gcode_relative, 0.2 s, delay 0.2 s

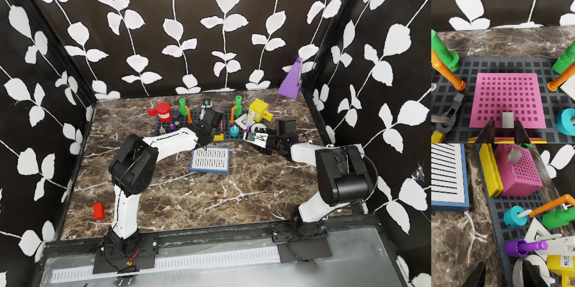R 364 -191 88, 59 57 -57, 80 -32 51, 36. L 452 -13 119, 81 -8 -59, -8 -100 3, 18. Camera -160 3 880, 55 -4 -84, -9 -100 -1

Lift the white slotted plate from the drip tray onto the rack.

T1 G91 G1 X-6.4 Y8.4 Z0.7 A-2.2 B-3.9 C2.7 S35.0
T2 G91 G1 X-22.6 Y13.2 Z-10.7 A1.0 B4.4 C-0.7 S0.0
